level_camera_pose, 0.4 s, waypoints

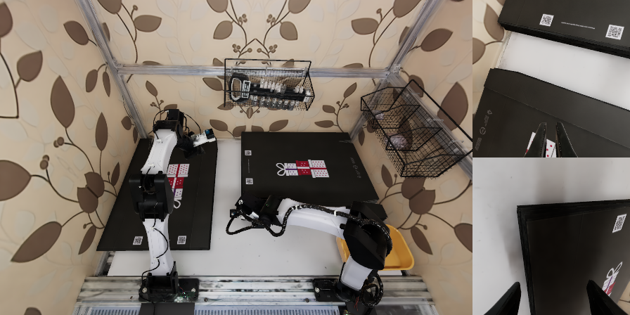R 98 806 389, 1 86 52, -1 -52 86, 66. L -144 701 617, 48 82 33, 31 19 -93, 9. Camera 885, 1 77 64, 100 -1 0
R524702347501586552499448586066 L464675404548582533531519407009

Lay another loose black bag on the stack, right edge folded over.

R524714349501589546501454589066 L464676405548582532531519407008
